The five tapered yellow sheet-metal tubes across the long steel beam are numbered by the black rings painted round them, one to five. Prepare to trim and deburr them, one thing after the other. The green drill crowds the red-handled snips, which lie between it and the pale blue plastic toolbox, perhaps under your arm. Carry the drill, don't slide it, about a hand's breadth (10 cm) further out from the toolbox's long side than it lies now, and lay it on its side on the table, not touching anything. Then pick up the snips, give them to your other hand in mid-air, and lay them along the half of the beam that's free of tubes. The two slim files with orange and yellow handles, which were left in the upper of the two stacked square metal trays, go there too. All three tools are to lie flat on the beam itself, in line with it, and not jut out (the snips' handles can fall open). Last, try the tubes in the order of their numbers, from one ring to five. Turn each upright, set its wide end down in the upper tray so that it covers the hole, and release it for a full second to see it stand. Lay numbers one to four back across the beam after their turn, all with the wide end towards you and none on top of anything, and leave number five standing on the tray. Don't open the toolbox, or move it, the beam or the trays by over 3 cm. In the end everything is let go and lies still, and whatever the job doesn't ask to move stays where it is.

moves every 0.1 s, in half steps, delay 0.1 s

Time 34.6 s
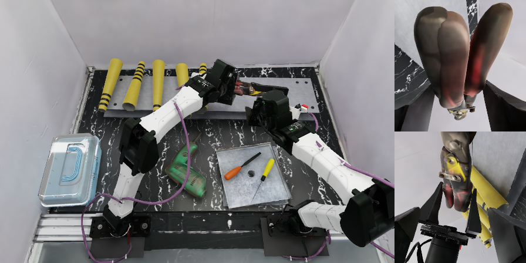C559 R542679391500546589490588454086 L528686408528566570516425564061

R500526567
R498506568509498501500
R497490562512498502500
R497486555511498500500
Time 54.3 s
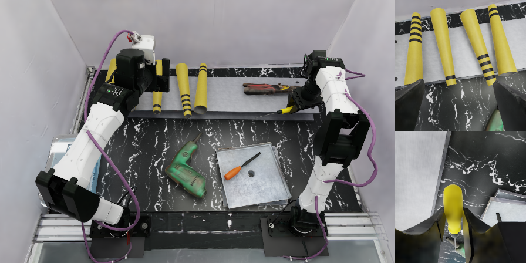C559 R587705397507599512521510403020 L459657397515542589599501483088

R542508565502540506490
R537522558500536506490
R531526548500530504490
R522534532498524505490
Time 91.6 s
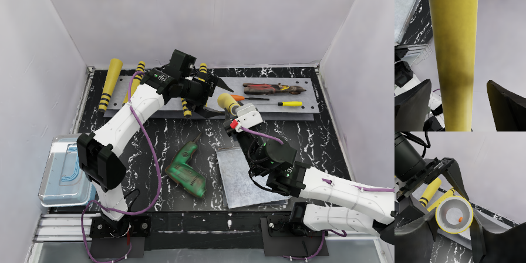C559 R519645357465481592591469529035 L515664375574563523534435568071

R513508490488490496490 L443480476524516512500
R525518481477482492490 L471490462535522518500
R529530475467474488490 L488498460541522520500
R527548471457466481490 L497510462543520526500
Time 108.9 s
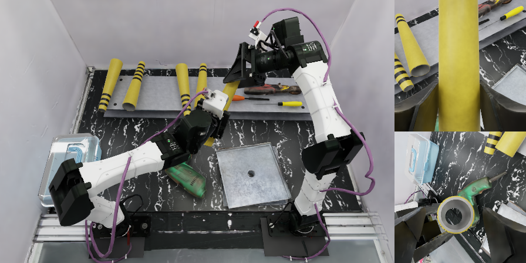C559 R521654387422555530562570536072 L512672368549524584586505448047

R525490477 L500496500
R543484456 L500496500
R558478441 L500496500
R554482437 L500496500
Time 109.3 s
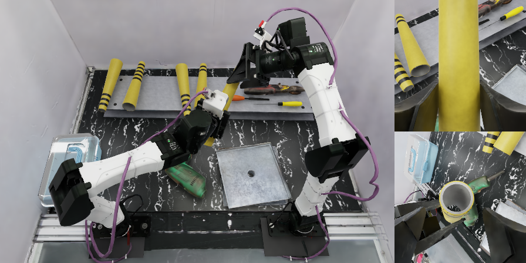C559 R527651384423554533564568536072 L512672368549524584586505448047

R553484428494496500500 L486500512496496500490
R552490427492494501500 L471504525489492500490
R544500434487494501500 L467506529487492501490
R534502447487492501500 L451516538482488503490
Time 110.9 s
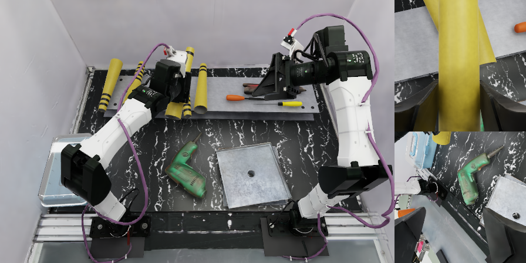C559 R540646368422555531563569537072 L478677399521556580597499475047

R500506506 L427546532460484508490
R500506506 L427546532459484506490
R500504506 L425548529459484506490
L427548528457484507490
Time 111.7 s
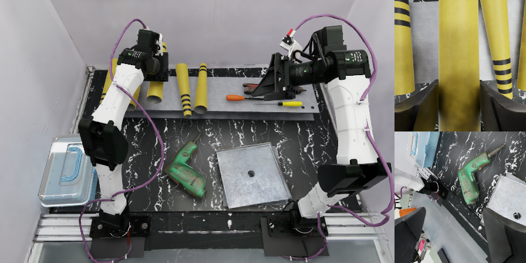C559 R539647368422555530563569536072 L456684419504575566600499495047

L474590495474496504490
L487588495482498503490
L496572491487500501490
L498572496490502502490
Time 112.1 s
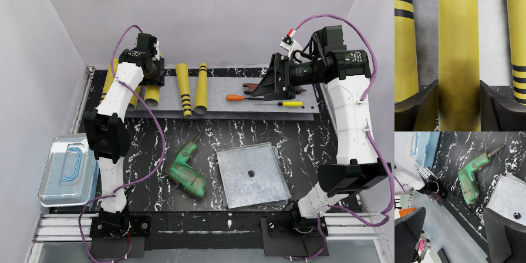C559 R539647368422555530563569536072 L452697420500582557600501498047

L499564503
L498564505
L498566501
L497560497494500500490
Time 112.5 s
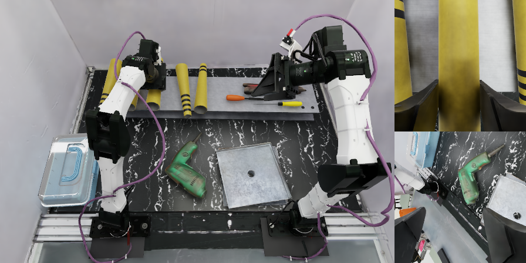C559 R539647368422555530563569536072 L452702422501582557600501497047

L497552497494500500490
L496548495494500500490
L496544495494500500490
L495548493492500501490
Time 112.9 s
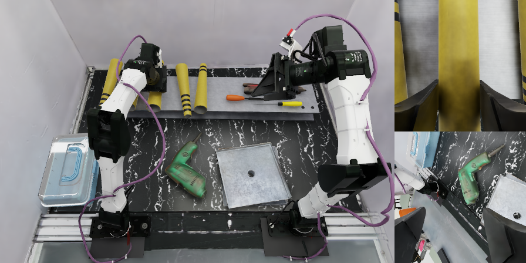C559 R539646368422555530563569536072 L452706423501581558600501497047

L494552492492500501490
L495550489490500502490
L495544487490500502490
L495536487490500502490
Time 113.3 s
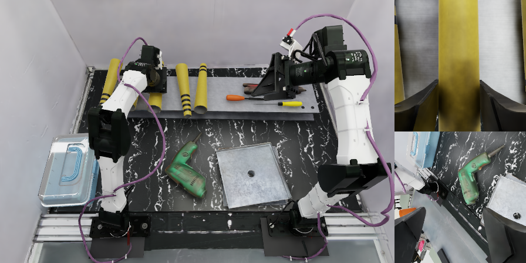C559 R539646368422555530563569536072 L452708424501581558600501497047

L496530486492500501490
L496530484492500501490
L496528484492500501490
L495518489494500500490
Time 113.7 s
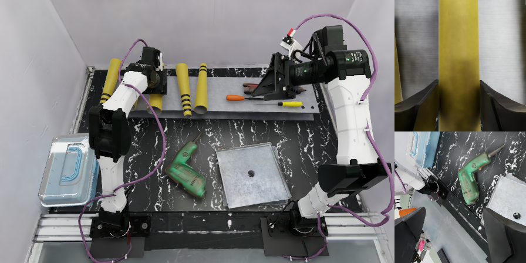C559 R539646368422555530563569536072 L452711423501582557600501497047

L498506496
hold
hold
hold
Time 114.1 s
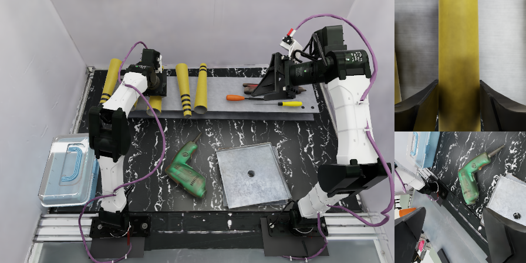C559 R539646368422555530563569536072 L452712422501583556600501497047

L499508498
L499518498
L499522498
L498520501
L500510504
L499506507
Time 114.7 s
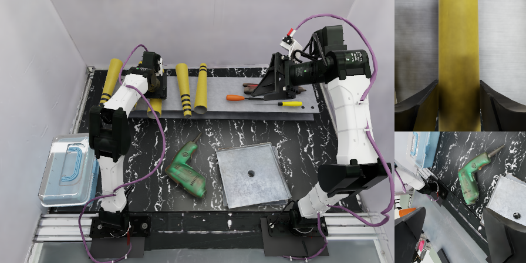C559 R539646368422555530563569536072 L452715421501584554600501497047

L500504504
L499504503
L499502503500498500526
L499502503500498500526
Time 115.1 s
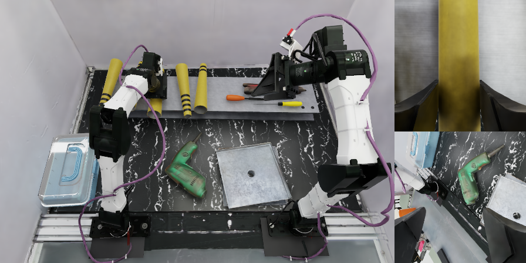C559 R539646368422555531563569536072 L452716422501583555600501497047

L498502501500498500525
hold
hold
hold
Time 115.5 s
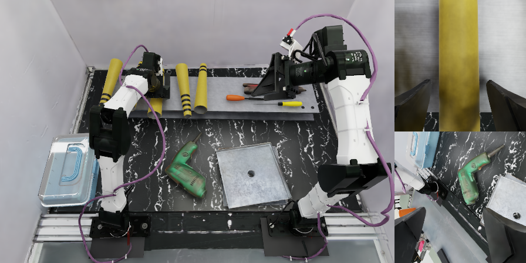C559 R539646368422555531563569536072 L452716422501583556600501497071

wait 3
L500482494
L500462489
L501424480
L500386474
L501358467
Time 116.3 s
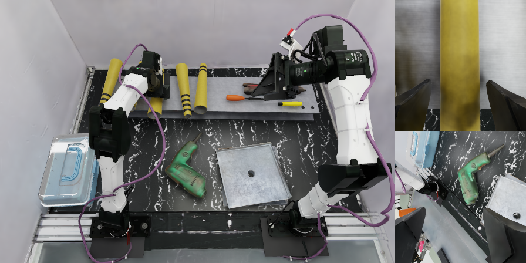C559 R539646368422555531563569536072 L451713421501584554600501497071

L502346458
L530378457504502500500
L557408461508502499500
L567444464507502501500
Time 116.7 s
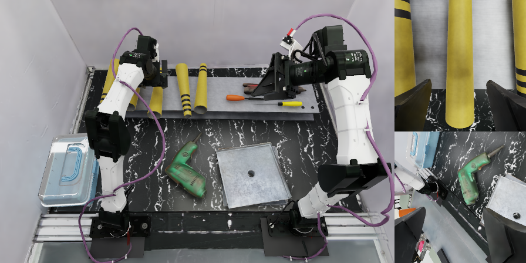C559 R539646368422555531563569536072 L452697421501582557600500499071

L589466474512504502500
L592472486518502501500
L590478497522500500500
L566478503520498501500
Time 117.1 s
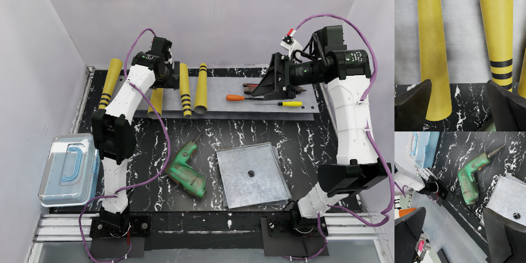C559 R539646368422555531563569536072 L465696418503581559600500495071

L568478508523498499500
L573484513523498499500
L586494514525498498500
L574494511519498499500
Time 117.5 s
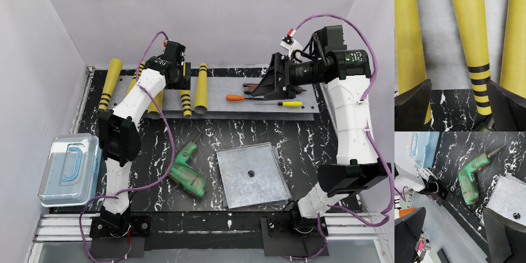C559 R539646368422555531563569536072 L476696419504575566600500494071

L574502513519498499500
L564508513516498502500
L560504514518496501500
L561500512518498501500
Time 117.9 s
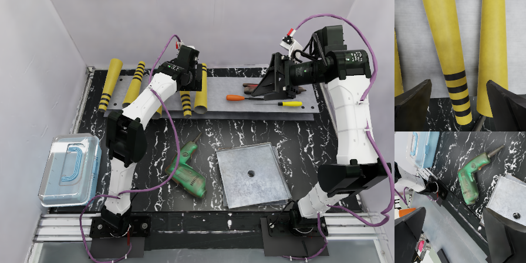C559 R539646368422555531563569536072 L486699421504571570600500493071

L556494509515498500500
L538488508513498499500
L532484509513498499496
L528476510514498498500
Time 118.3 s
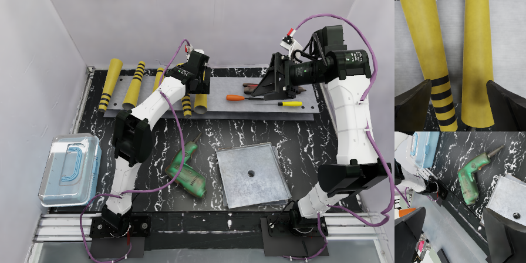C559 R539646368422555531563569536072 L491701421504570571600501493071

L532474510514498498500
L537476506514498498500
L537480506513498499500
L536480504513498499500
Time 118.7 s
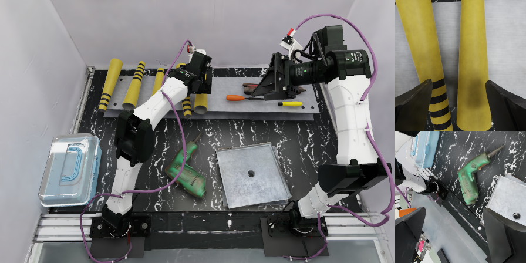C559 R539646368422555531563569536072 L494702422504568573600501493069

L531476507512498497500
L524472505512498497500
L519470505510500498500
L517470504510498498500
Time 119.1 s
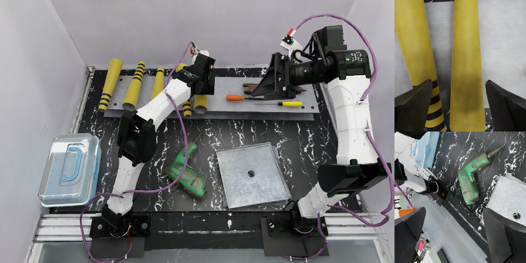C559 R539646368422555531563569536072 L496703422504567574600501493069

L517470504510500498500
L516472502510500498500
L514476503508500499500
L512482502
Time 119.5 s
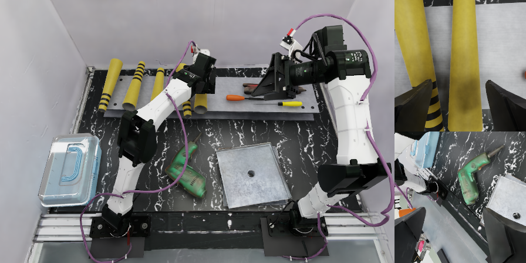C559 R539646368422555531563569536072 L497701422504566575600501493069

L505486502
L498496501
L496504500
L495504498
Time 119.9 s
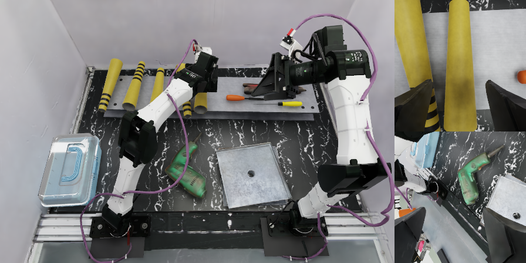C559 R539646368422555531563569536072 L498698423505563577600501493069

L495506498
L496506500
L497506499
L497504499
L497504497
L497504497
L497504499
L499532509
L502558521
L504568524
L509578531
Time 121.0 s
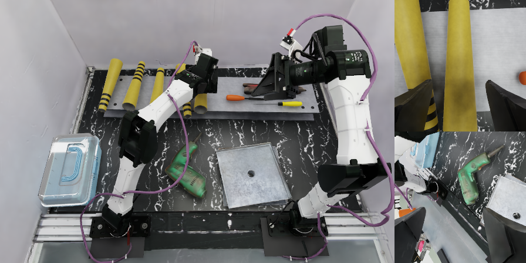C559 R539646368422555531563569536072 L499701423505563577600501493069

L506582536
L504568535
L501556530
L500534522
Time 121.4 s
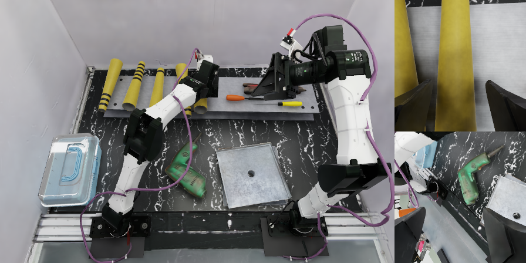C559 R539646368422555531563569536072 L500712427504564577600501494069

L502516514
L502510510
L500510506
L500510504
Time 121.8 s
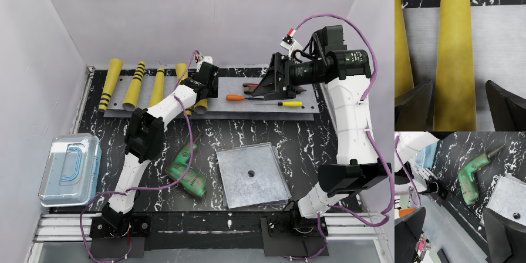C559 R539646368422555531563569536072 L500714428504563577600500494069

L497512503
L497512503
L496510502
L499506498
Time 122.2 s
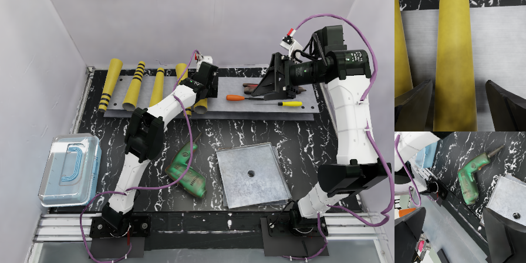C559 R539646368422555531563569536072 L500715429505563577600500493069

hold
L501496497500500500460
L501496497500500500460
L501496497500498500460
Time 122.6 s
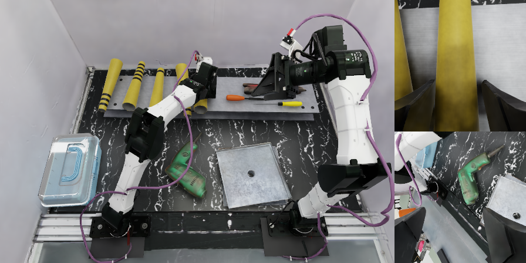C559 R539646368422555531563569536072 L500716429505564577600501493052

L501496497500498500460
L501496497500498500460
L502496499500498500460
hold
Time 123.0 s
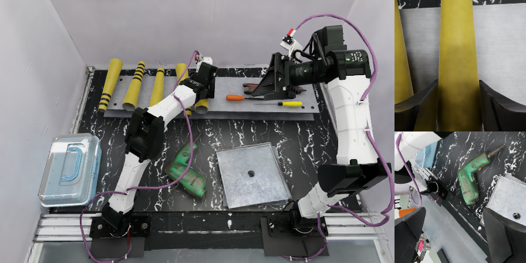C559 R539646368422555531563569536072 L500716429505564577600501493047

hold
L498496501
L496496502
L497476493
L496458484
L496430476
L495406467
L496380458
